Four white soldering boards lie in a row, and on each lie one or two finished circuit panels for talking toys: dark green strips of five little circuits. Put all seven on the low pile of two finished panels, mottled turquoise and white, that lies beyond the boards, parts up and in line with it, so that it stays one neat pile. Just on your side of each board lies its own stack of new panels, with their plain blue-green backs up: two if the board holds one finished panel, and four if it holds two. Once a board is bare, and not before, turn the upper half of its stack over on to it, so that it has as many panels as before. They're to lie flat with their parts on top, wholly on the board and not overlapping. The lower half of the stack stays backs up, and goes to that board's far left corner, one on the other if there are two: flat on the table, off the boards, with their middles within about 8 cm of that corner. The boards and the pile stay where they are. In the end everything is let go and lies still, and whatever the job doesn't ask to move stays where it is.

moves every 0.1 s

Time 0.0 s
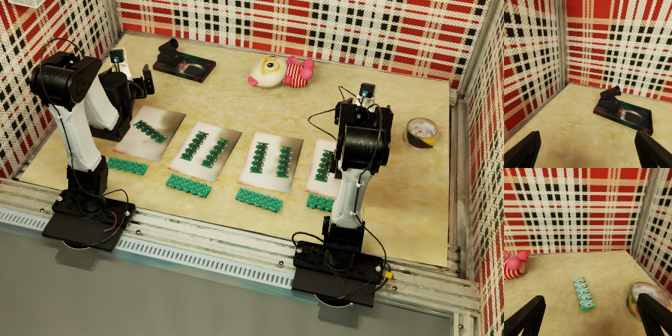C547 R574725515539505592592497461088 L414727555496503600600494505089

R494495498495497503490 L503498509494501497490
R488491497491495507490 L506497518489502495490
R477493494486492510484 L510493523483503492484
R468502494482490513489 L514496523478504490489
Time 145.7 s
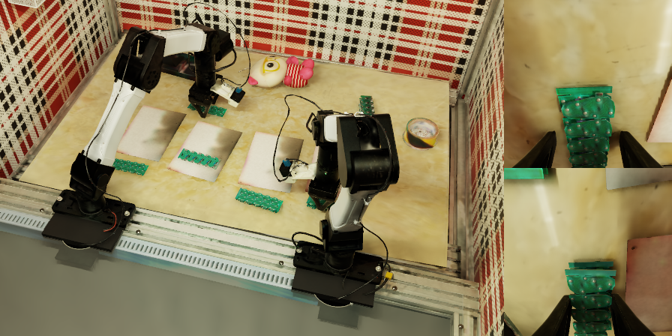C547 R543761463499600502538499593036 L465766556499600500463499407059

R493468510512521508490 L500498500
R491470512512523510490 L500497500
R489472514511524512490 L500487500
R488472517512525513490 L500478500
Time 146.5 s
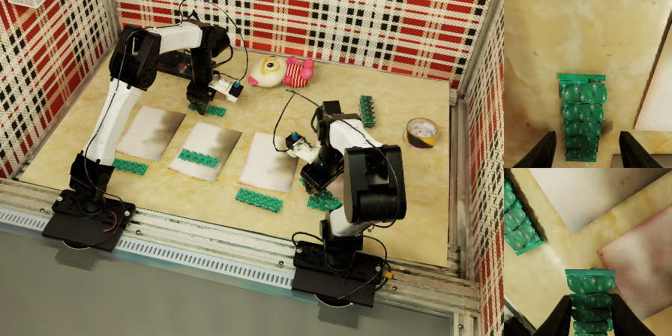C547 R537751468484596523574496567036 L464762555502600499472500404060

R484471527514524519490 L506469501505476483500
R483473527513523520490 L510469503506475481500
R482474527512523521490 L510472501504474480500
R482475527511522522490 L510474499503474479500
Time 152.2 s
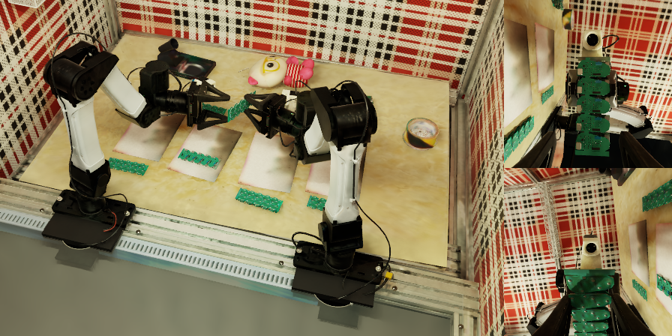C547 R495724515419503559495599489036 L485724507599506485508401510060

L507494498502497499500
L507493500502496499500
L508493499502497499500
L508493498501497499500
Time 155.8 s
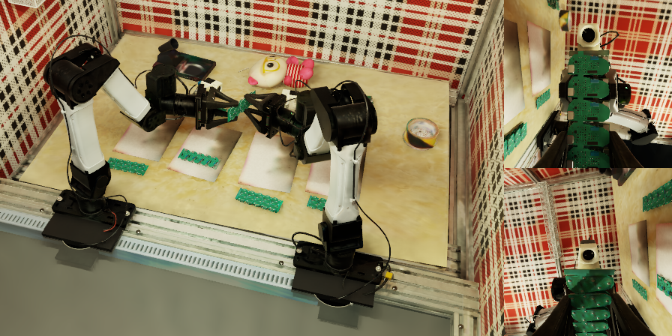C547 R495723515419503559495599489039 L490723504599506489507401509037

R500501500499500500523
R500501500500500500516
hold
R501501499 L500502502
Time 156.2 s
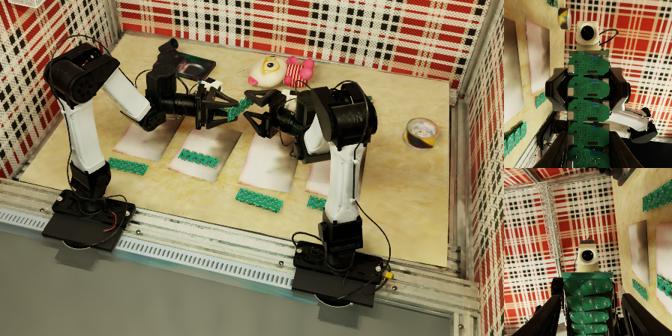C547 R495723515419503559495599489058 L490723504599506488507401508037

R502501499 L500502501
R507501495
R513500491
R522500484502503495500
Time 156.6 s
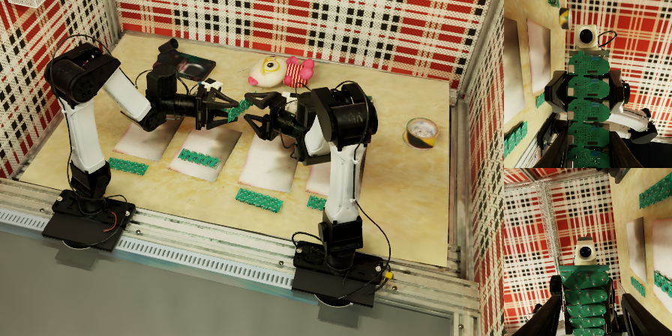C547 R496725513419504558496599487058 L490723504599506488507401509037

R529497481506506491500
R530496480509509485500 L498502505504501501490
R527501482509510480500 L496504509507503502490
R525509485507512477500 L508508504513508504490
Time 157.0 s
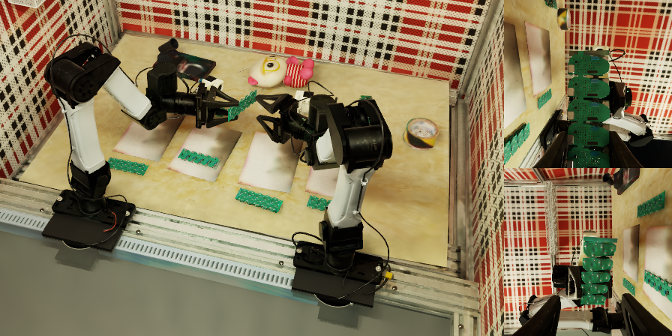C547 R503719506423506563507600499058 L490723505599507487507400503036

R526515487505513475500 L518513499516511507490
R528521488503513473500 L527518491519514509490
R530524487502513471500 L529521485520516510490
R530524487501512470500 L529525483520516511490
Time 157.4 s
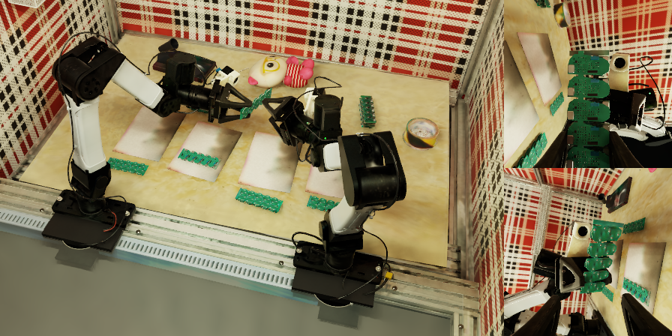C547 R509718501432516572530595508058 L500724505596515477510403480036

R530526485499511470500 L527527484520515512490
R530528485497510469500 L526527485520514512490
R530527484496509469500 L525527486521513513490
R530524484496508468500 L525527487521513513490
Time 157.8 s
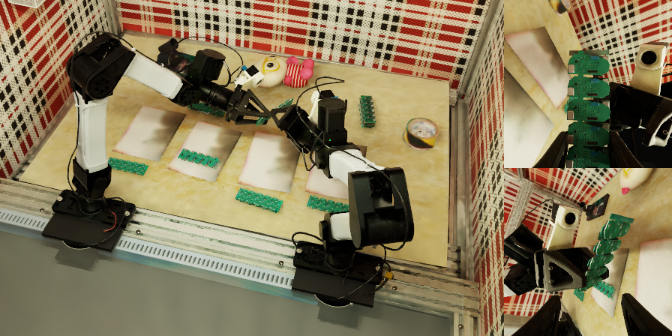C547 R516721495444530577555583508058 L510727501590528467512411456036

R531518485497506468500 L524528487521513513490
R531514485497504468500 L523529487521513513490
R531514484496503468500 L522530487522513514490
R529515482494501468500 L522529487522513514490
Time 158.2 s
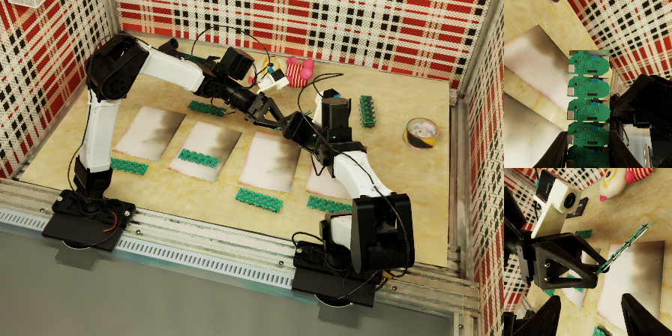C547 R523723490456544578576564507058 L521732498583543463510425435036

R529514481493500468500 L522528487522513514490
R530512480493499468500 L520529487522513514490
R530511480492498469500 L519530487522513514490
R530511479491496470500 L518531488522513514490
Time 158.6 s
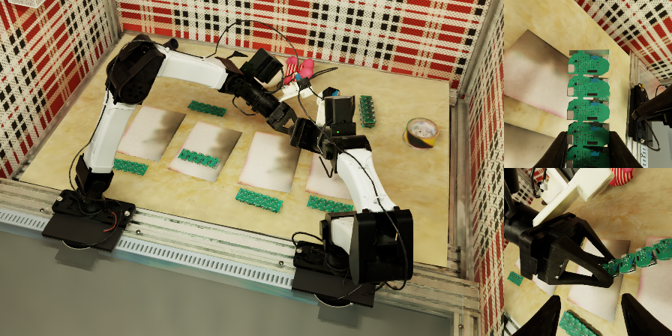C547 R530723485468557576591540508058 L532736494574557464504443418036

R530512478490495470500 L518531488522513514490
R529511477489493471500 L517531489523513514490
R528510476489491472500 L516531489523513515490
R527509476488489473500 L514532490523512515490
